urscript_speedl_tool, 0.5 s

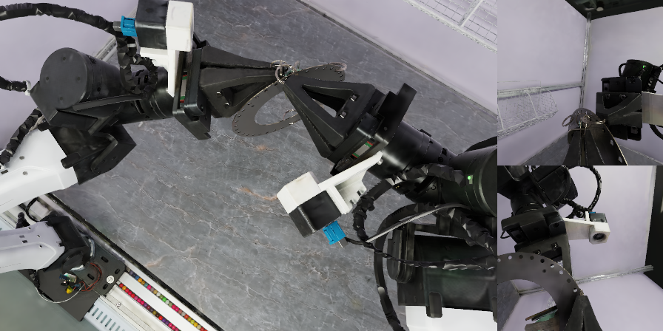R 48 323 168, -83 -10 55, 17 -98 8, 2. L 20 342 194, 95 -32 0, -3 -10 -99, 2. Camera 769, 0 96 27, 100 0 0

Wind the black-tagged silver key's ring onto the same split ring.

speedl(in_tool([0.000, 0.000, 0.000, 0.00, 0.00, 0.00]), a=5) # right
rq_move(255) # right
speedl(in_tool([-0.005, -0.001, 0.006, -0.09, 0.51, -0.01]), a=5) # left
rq_move(255) # left
